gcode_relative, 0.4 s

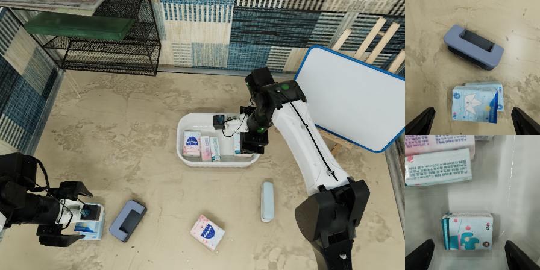R 472 -95 64, 2 23 -97, 100 2 3, 88. L 214 303 98, 7 -37 -93, -100 -2 -7, 91. Camera 145 -3 762, 42 4 -91, 8 -100 -1

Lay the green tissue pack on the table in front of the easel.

T1 G91 G1 X2.5 Y0.9 Z-15.6 A-0.3 B0.5 C0.0 S87.3
T2 G91 G1 X0.0 Y0.0 Z0.0 A0.0 B0.0 C0.0 S91.6
